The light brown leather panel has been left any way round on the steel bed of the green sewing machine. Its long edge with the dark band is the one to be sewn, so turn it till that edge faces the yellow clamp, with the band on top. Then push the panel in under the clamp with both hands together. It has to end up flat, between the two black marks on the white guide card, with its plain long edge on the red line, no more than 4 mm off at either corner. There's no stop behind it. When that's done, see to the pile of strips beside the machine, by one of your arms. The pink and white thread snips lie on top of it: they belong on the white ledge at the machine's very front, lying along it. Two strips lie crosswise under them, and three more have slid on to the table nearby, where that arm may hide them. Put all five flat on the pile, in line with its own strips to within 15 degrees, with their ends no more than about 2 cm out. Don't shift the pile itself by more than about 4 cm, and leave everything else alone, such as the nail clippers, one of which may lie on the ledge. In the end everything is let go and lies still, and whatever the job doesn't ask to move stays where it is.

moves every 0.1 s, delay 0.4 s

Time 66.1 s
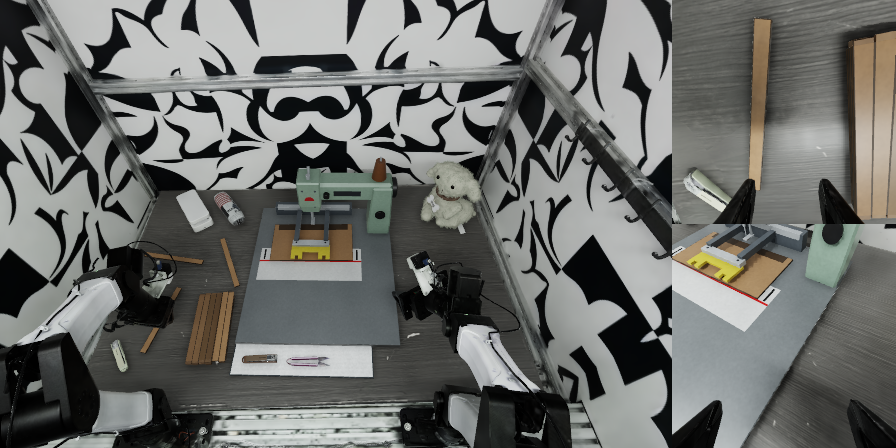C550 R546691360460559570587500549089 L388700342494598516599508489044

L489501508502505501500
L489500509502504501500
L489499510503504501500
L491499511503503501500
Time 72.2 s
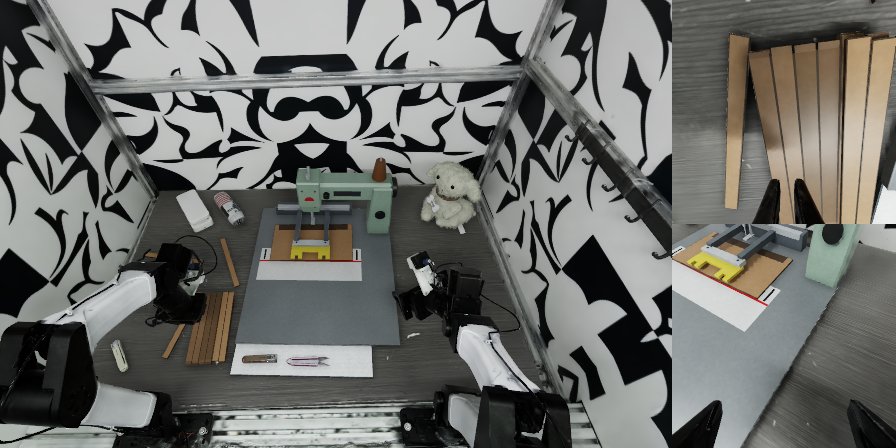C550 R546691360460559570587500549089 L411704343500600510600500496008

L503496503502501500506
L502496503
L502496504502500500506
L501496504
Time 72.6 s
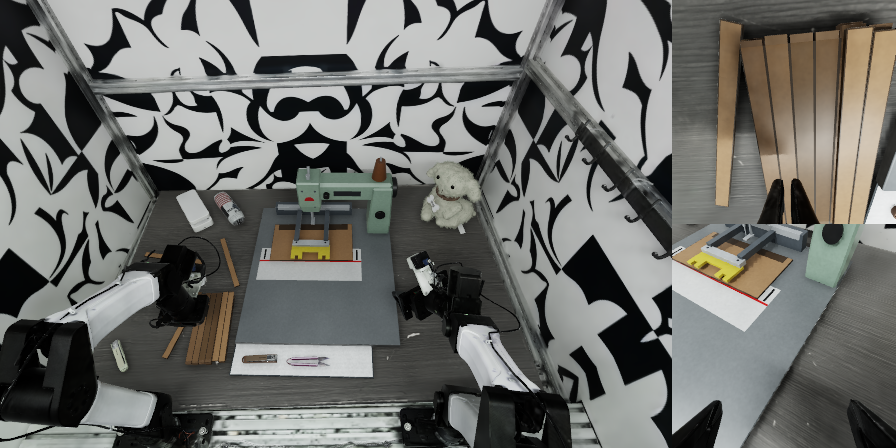C550 R546691360460559570587500549089 L411705342500600508600500497003

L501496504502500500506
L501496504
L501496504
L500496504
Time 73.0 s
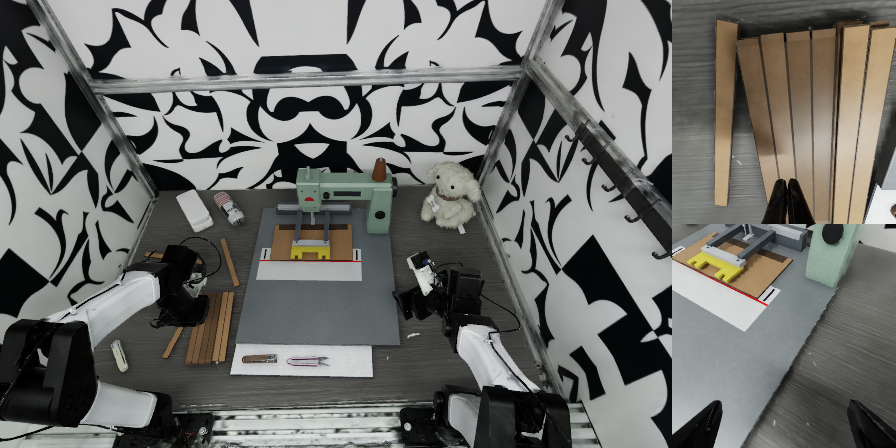C550 R546691360460559570587500549089 L411705342500600508600500497000

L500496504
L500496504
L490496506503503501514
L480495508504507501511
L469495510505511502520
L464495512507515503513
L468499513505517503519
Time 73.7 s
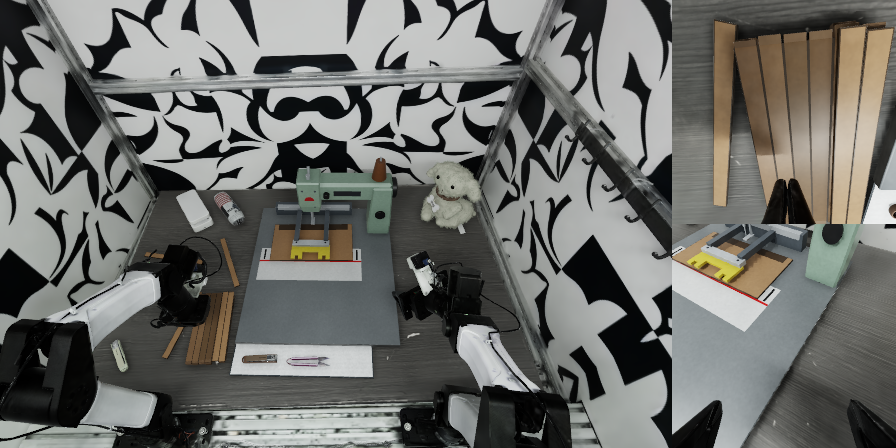C550 R546691360460559570587500549089 L412705342500600508600500497000

L471503513504518503512
L482511510499515501506
L491519508494511499500
L498517505494507498500
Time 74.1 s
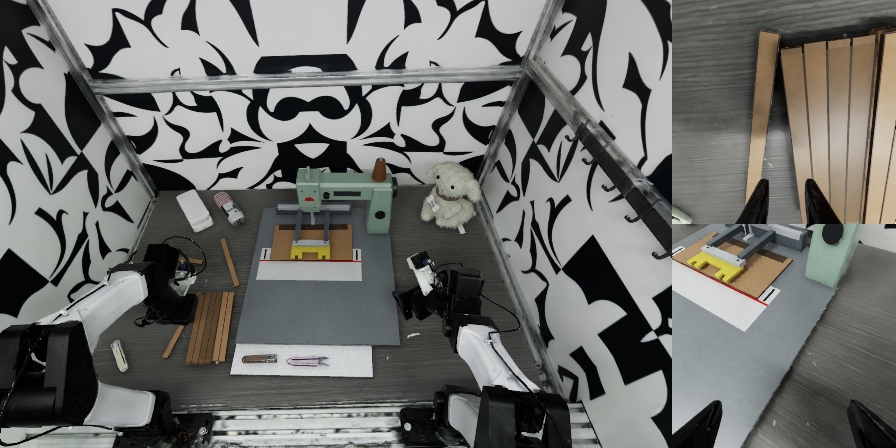C550 R546691360460559570587500549089 L402704344499599510600502492026

L500516503494505498500
L501513503495503498500
L501513503495502498500
L501514501495502497500
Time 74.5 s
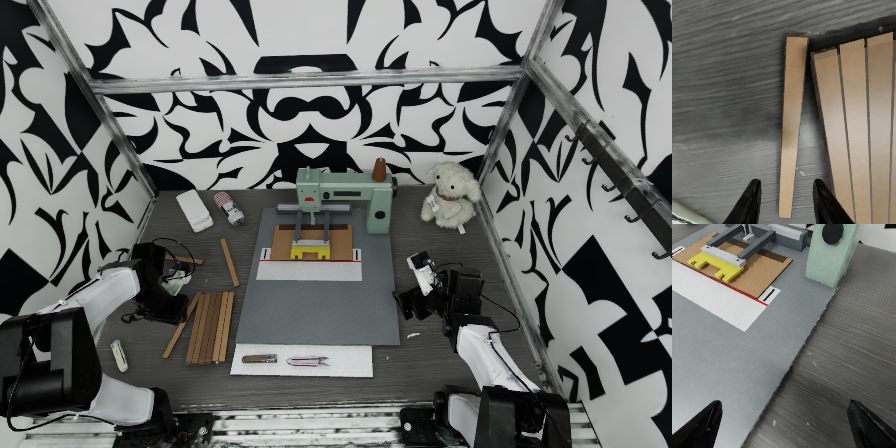C550 R546691360460559570587500549089 L396707345498600508598504481035

L501513500496502497500
L501512501496502497500
L501512501496502497500
L501512501496501497500
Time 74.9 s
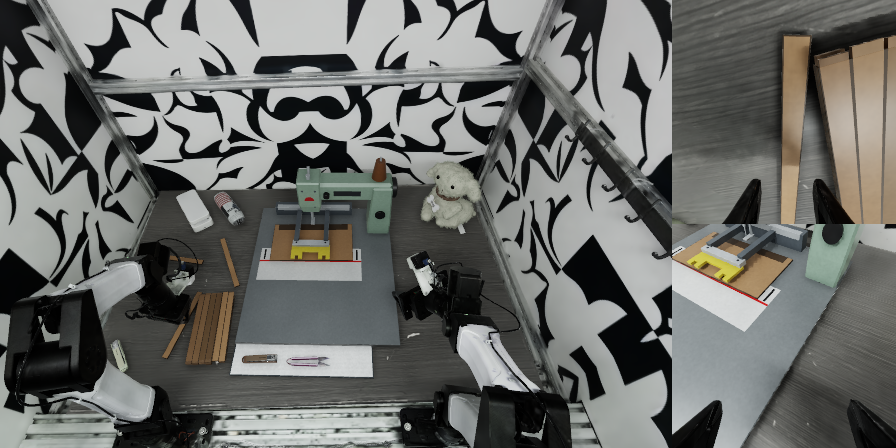C550 R546691360460559570587500549089 L396710346499600503598502479035

L501511500497501497500
L501508500498501498500
L501506501
L501505501
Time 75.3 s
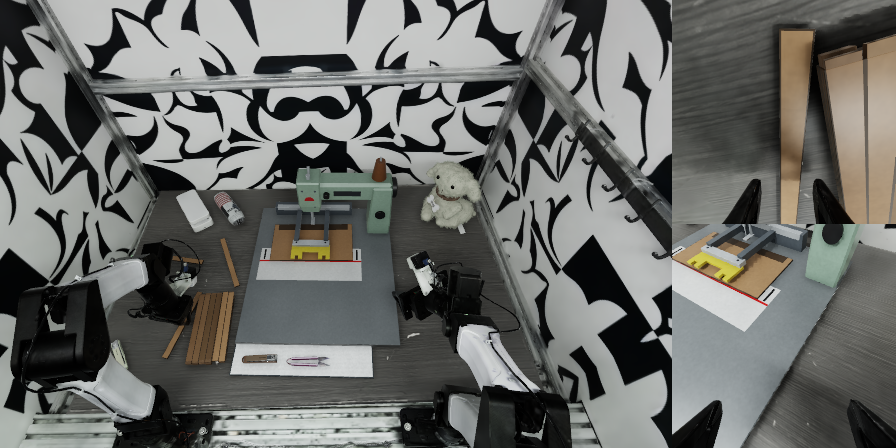C550 R546691360460559570587500549089 L396713346499600499598500479035

L501505500
L501505500
L501504500
L501503500
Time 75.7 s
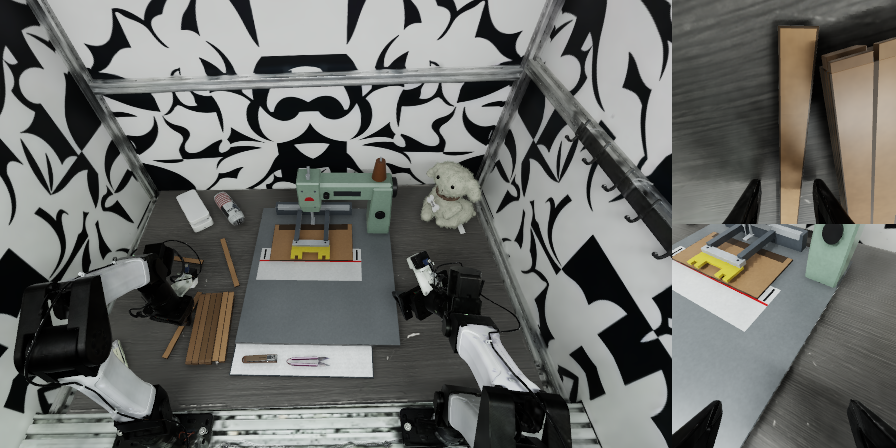C550 R546691360460559570587500549089 L396714346499600497598500479035

hold
hold
hold
hold
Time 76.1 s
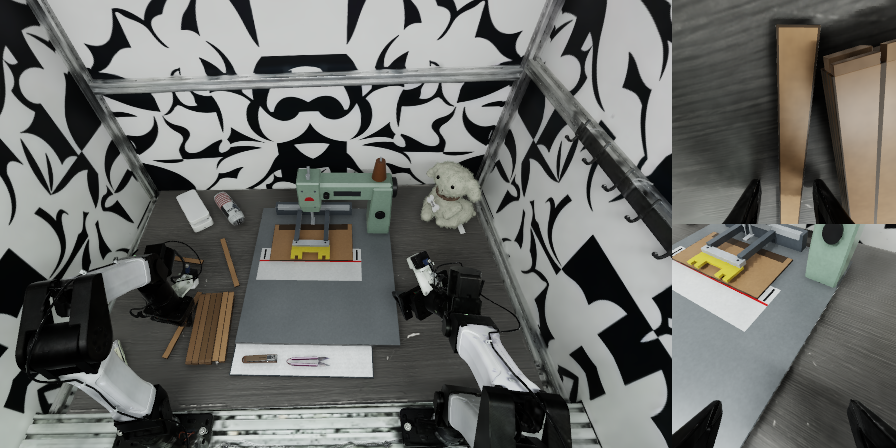C550 R546691360460559570587500549089 L396715346500600496598499478035

L501500500500500499495
L501500500500500499495
L501500500500500499492
L501500499499500500492
L501500499499500500492
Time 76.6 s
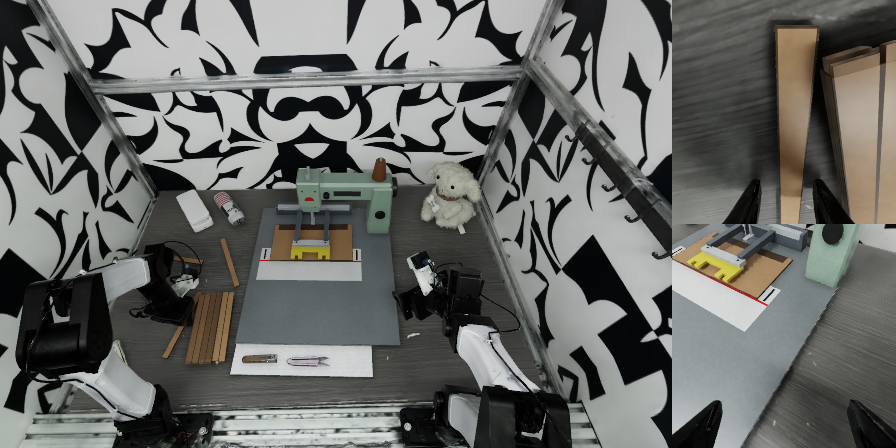C550 R546691360460559570587500549089 L396715346501600496597498478034

L500500498499500500492
L500500498499500500492
L500500498499500500492
L500500498499500500493
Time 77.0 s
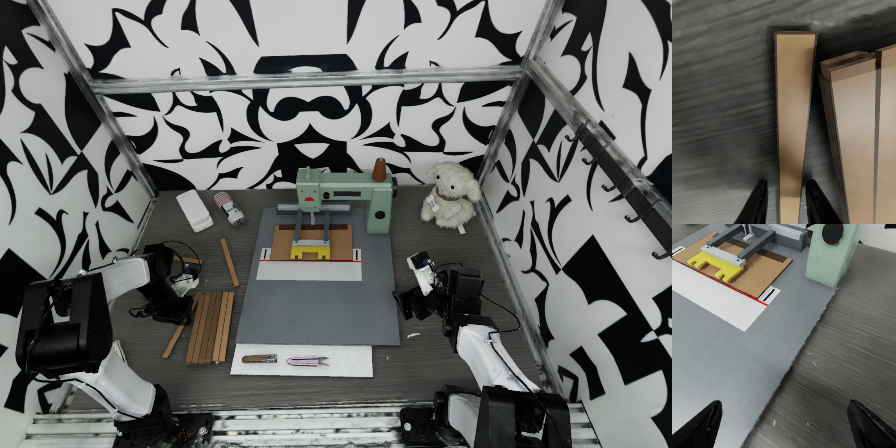C550 R546691360460559570587500549089 L396715347502600497597498478024

L500500498499500500493
L500500498499500500495
L500500498499500500506
L500494498502500501500
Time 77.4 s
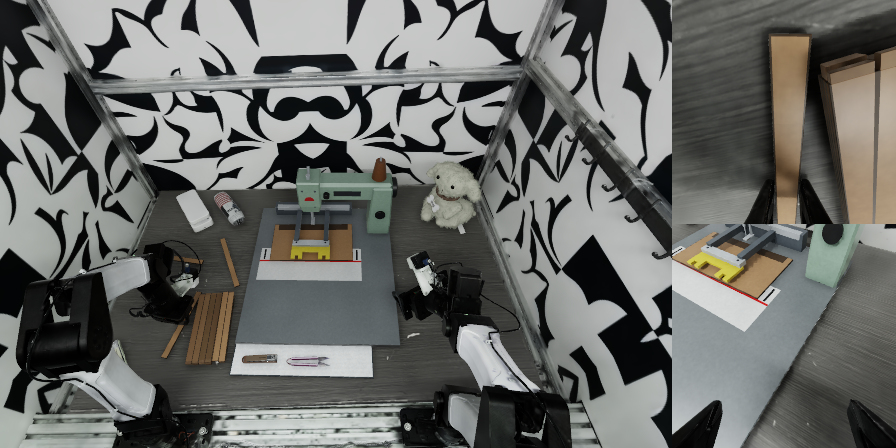C550 R546691360460559570587500549089 L396715347502600497597498478016

L500487498505500501500
L500476499510500502500
L500467500515500503500
L504462499518498503500
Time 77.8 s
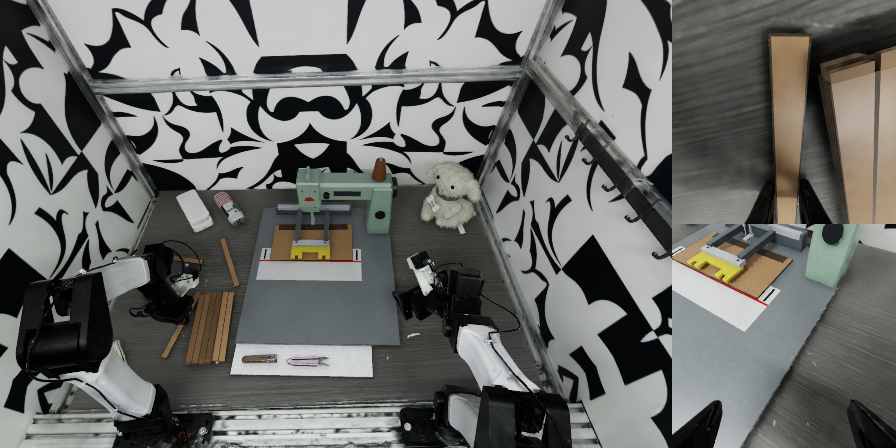C550 R546691360460559570587500549089 L396715347502600497597498478015

L507463498518497503500
L521476495511491500500
L534489494504487498500
L534499493499485497500
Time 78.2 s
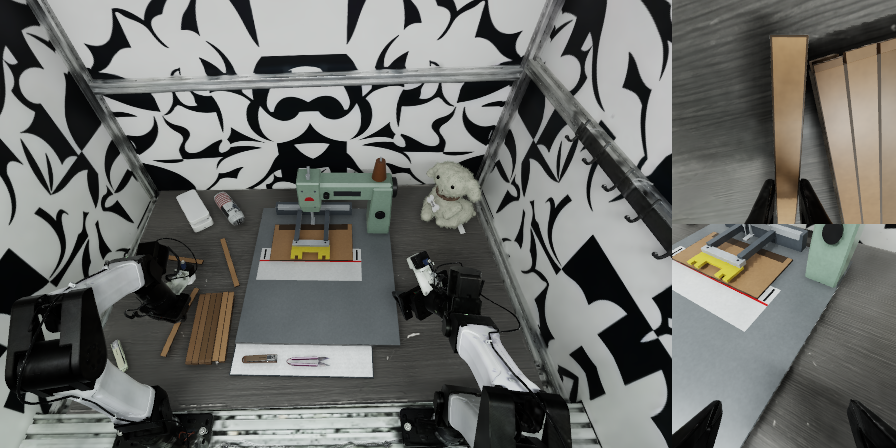C550 R546691360460559570587500549089 L396708347500600507597501478015

L533503491497481496500
L529503492498479496500
L527503494498480496500
L516503496499483498500
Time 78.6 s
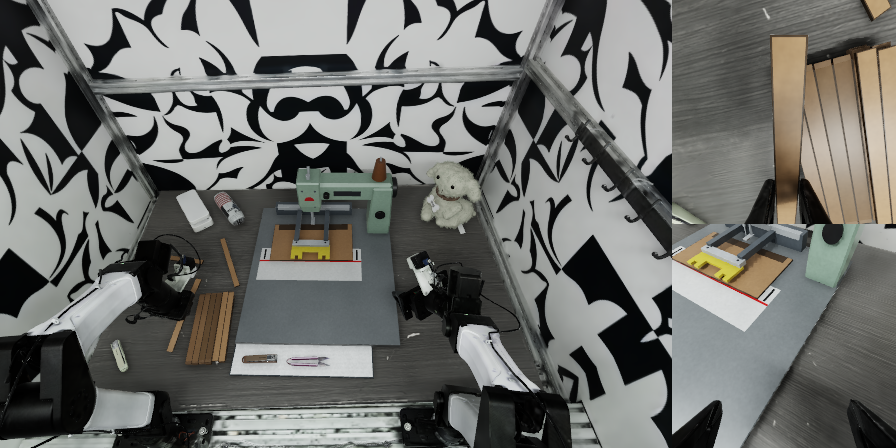C550 R546691360460559570587500549089 L402700347500598518598503480015

L510507497497486499500
L508510499496489501500
L509511499495492501500
L507507502497494501500
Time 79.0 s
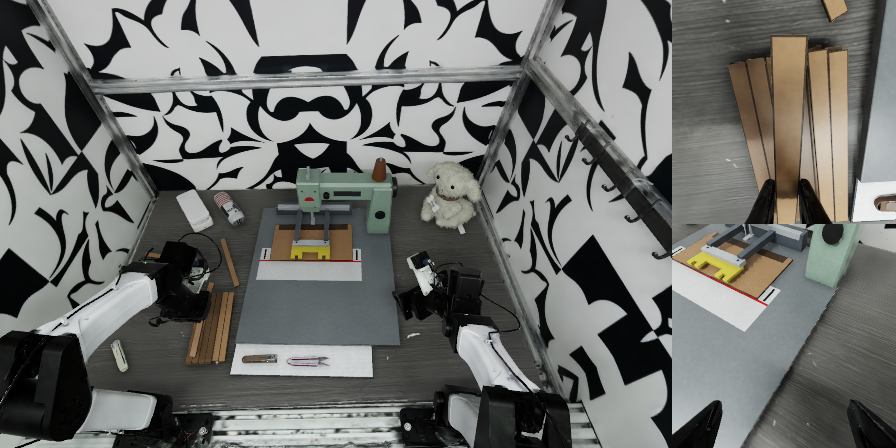C550 R546691360460559570587500549089 L415701344503599514600497494015

L504504505499495501500
L502503507499496502500
L501505506499497502500
L500506505498498502500
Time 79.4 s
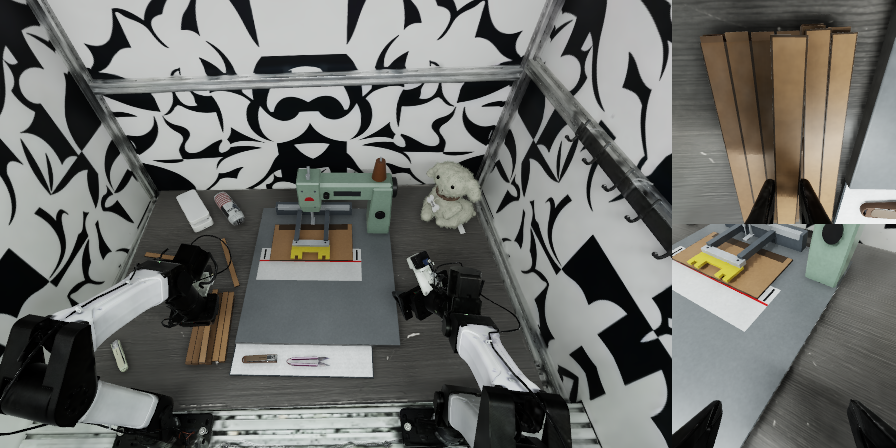C550 R546691360460559570587500549089 L418705342503600506600497503015

L499506504498499502500
L500502505
L500499505
L500497505503499501500
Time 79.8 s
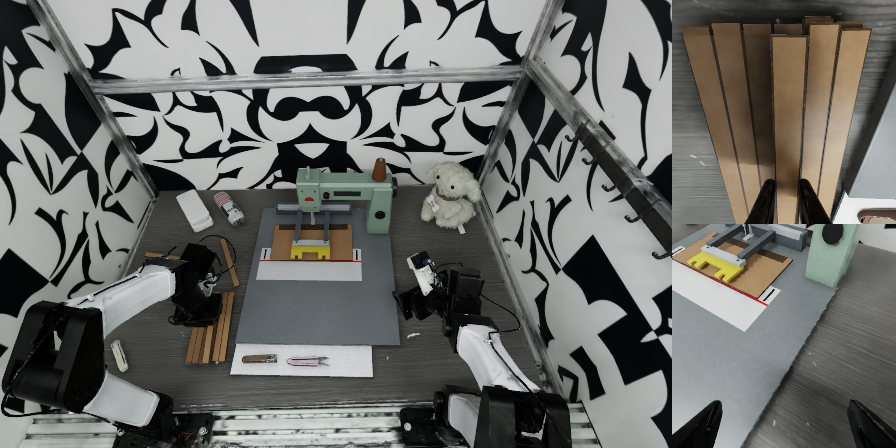C550 R546691360460559570587500549089 L419707342502600501600498505015

L499497504503499501500
L500497504503499501500
L500497504
L499497504
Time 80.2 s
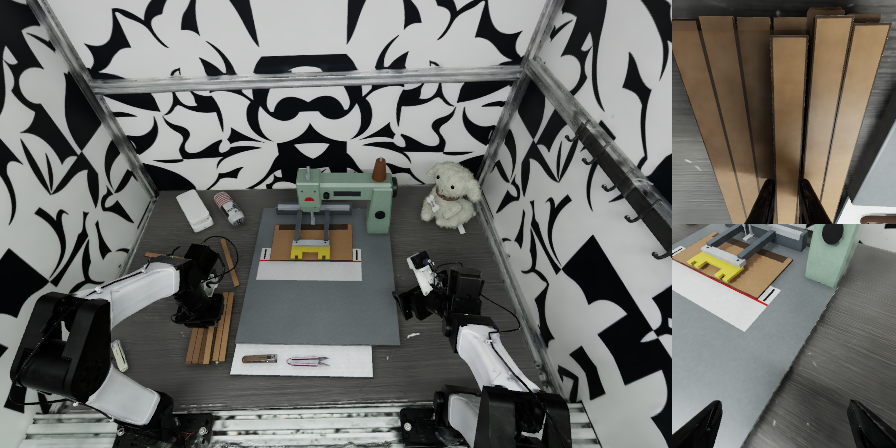C550 R546691360460559570587500549089 L419709342501600498600499506015

L499497504
L499497504
L499498503
L500499502
L500500501
hold
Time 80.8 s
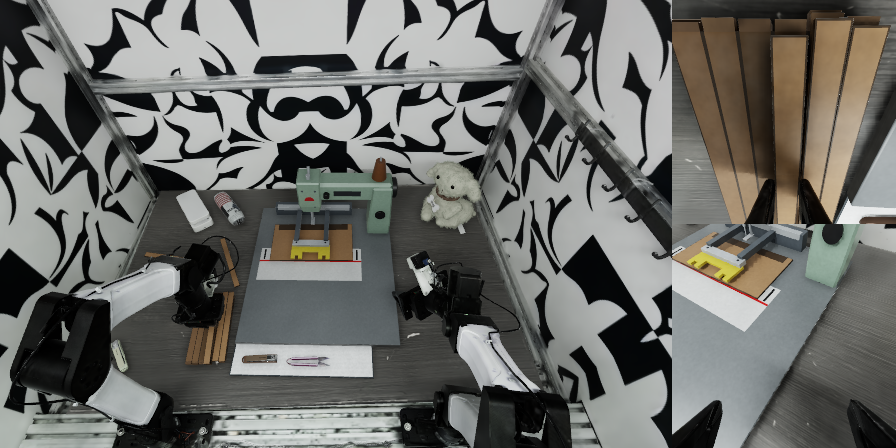C550 R546691360460559570587500549089 L419709342501600499600499506015

hold
hold
hold
L500500499499500500514
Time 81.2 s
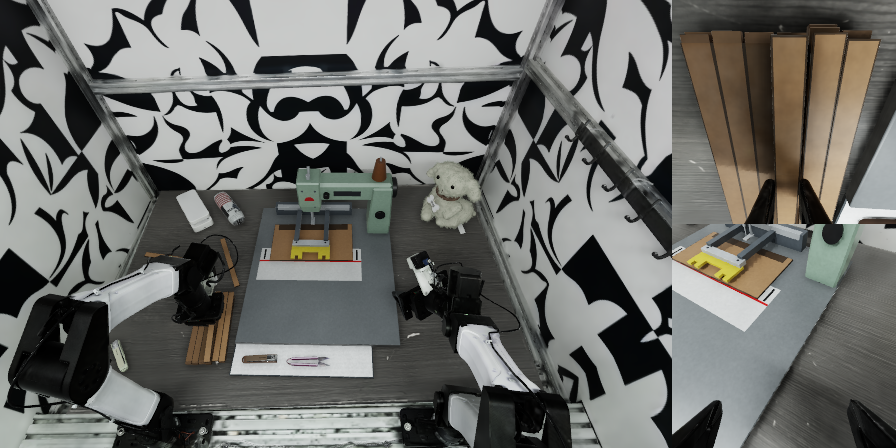C550 R546691360460559570587500549089 L419708343500600501600499507015

L500501499499500500513
L500500499499500500508
hold
hold
hold
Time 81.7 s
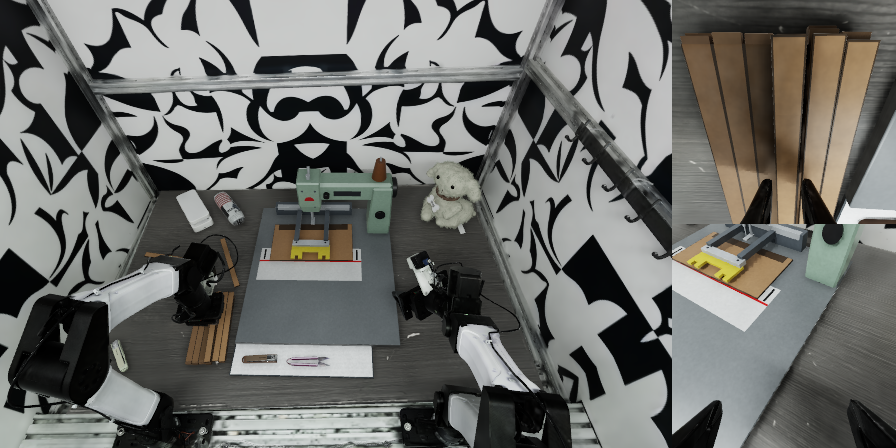C550 R546691360460559570587500549089 L419708344500600501600499507019

L500494499502500499500
L500488500505500499500
L500479510510499498500
L499474520513497497500
L499481531509494498500
L499487543506491498500
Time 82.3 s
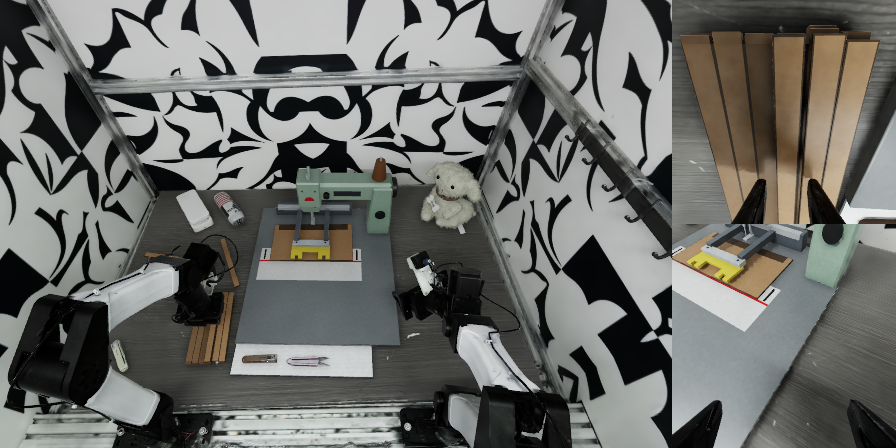C550 R546691360460559570587500549089 L419708344500600501600499507027

L498493542502491498500
L497501541499490499509
L497504540498490499509
L498504540498490498505
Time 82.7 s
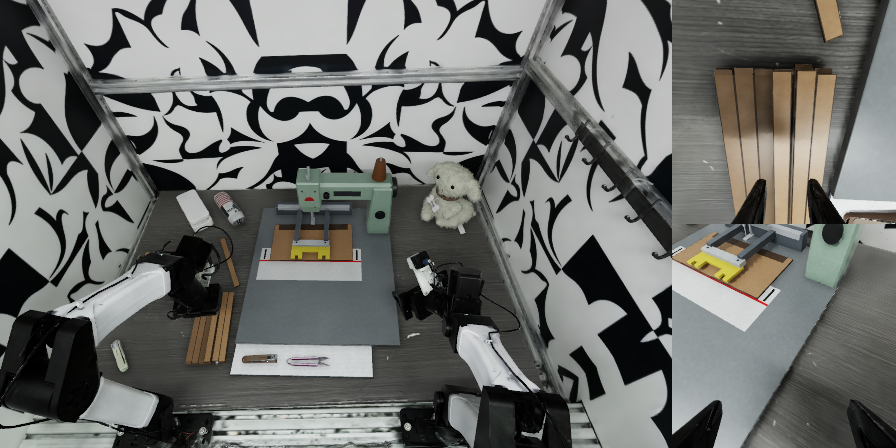C550 R546691360460559570587500549089 L420700350503599513600496508027

L497504541497489498505
L496504540497488498505
L497504539496489498500
L497506535496489498505
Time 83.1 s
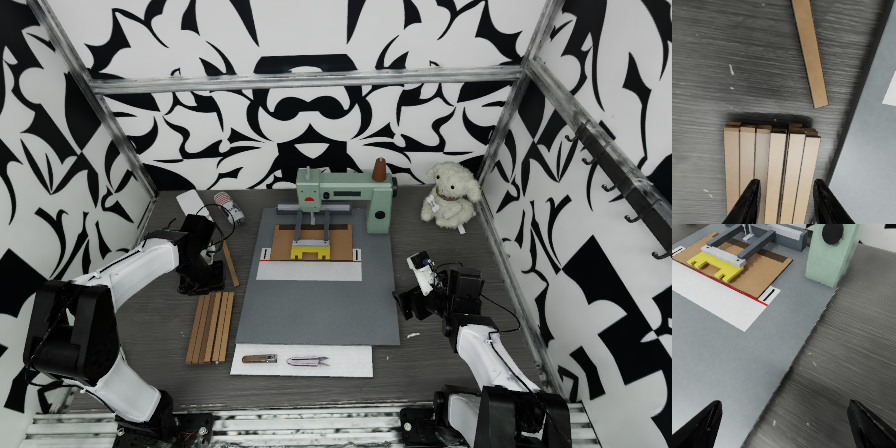C550 R546691360460559570587500549089 L420699364502599515598495517036

L497507530495490498505
L497507524495491498500
L498507519495493498500
L498508513495494498500
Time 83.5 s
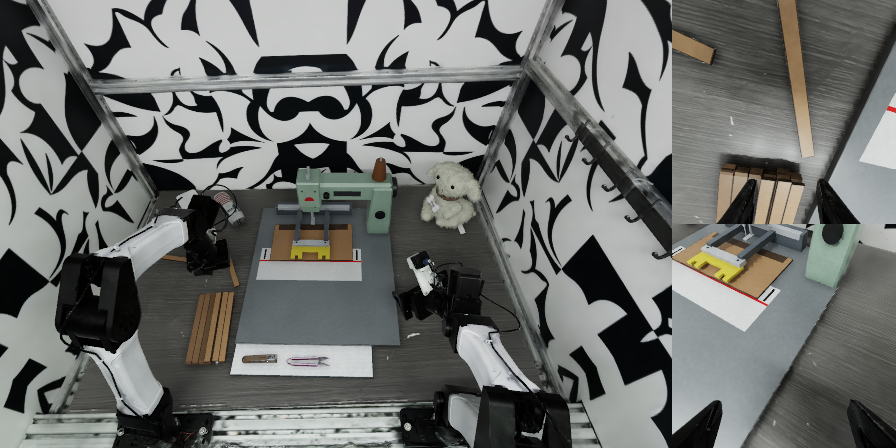C550 R546691360460559570587500549089 L419699379502599515596494527041

L498508510496495498500
L498509508496495499500
L497509507496496499500
L497509507496496499500
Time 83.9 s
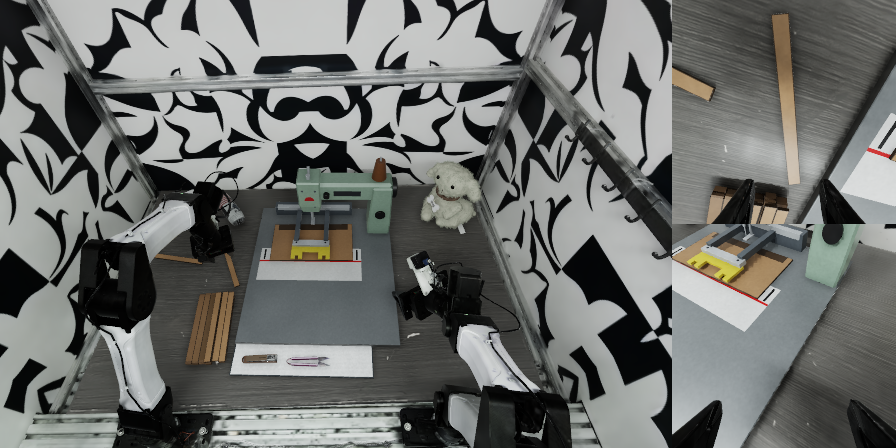C550 R546691360460559570587500549089 L419698389501599514594494534045

L497509507496496499500
L497509507496496499500
L497509506497497499500
L497509503497498499500
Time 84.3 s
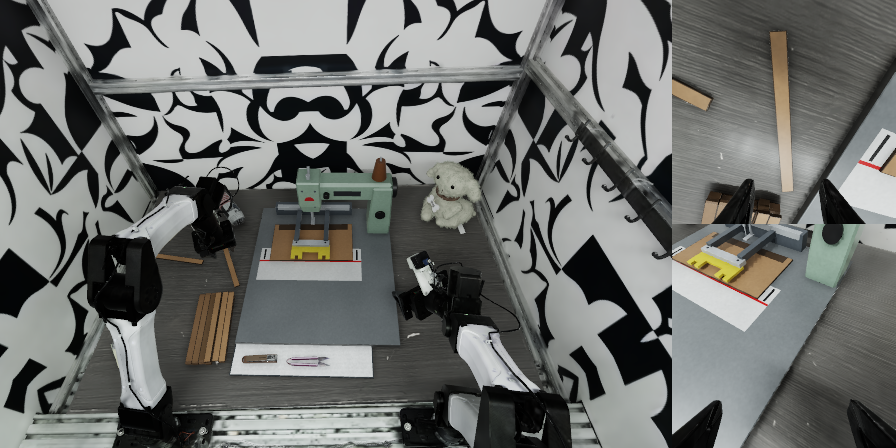C550 R546691360460559570587500549089 L419698392501599513593494537045

L497509500497498499500
L497509500497498499500
L497510500497498499500
L497510500498499499500
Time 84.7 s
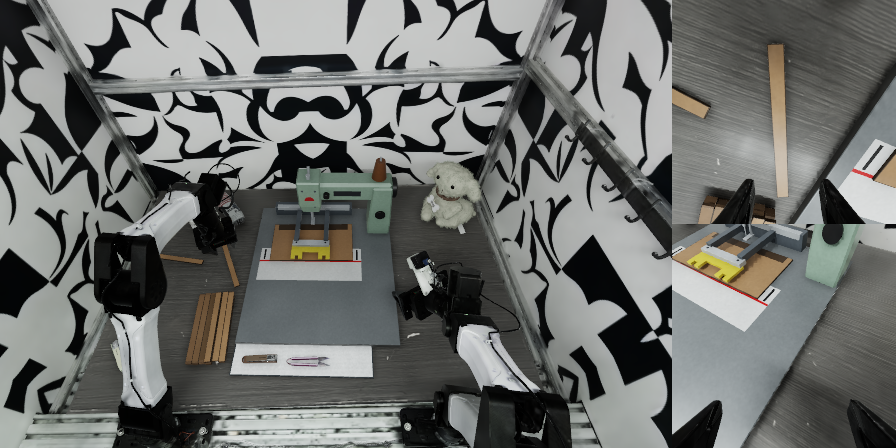C550 R546691360460559570587500549089 L419698395501599512592494539045

L497509500498499499500
L498508500
L499506500
L501503500
